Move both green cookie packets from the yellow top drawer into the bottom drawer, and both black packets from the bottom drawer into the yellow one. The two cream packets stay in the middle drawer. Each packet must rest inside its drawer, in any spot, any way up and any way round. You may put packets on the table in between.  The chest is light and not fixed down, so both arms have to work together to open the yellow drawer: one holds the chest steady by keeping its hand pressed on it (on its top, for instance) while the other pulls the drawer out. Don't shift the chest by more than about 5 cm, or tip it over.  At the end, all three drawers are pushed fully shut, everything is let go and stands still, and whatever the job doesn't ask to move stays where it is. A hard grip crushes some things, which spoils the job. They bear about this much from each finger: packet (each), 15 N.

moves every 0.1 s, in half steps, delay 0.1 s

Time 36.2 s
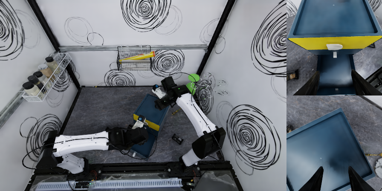C548 R525665374473589537582501558052 L496676335532568566589503454068

R491518525506504503500
R494516522508504502500
R494506519508504502500
R495504516508504502500
R496508514505502502500
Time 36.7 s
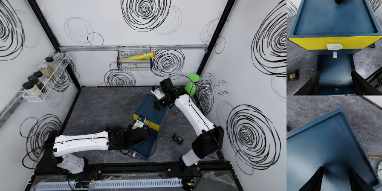C548 R524669376473588538582500557052 L496676335532568566589503454068

R499512510
R498518505
R501518502
R503518501
R503518501
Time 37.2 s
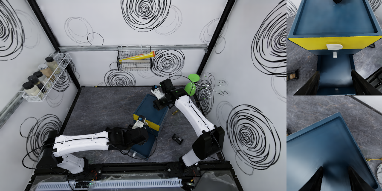C548 R523669377472586542582499557052 L496676335532568566589503454068

R502518499
R502518499
R502518499
R504518498
R503518496
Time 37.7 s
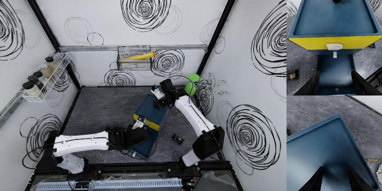C548 R523669378471586542582499557052 L496676335532568566589503454068

R503516496495502498500
R504518495494502497500
R504518495494502497500
R503518494494502497500
R503516494494502497500
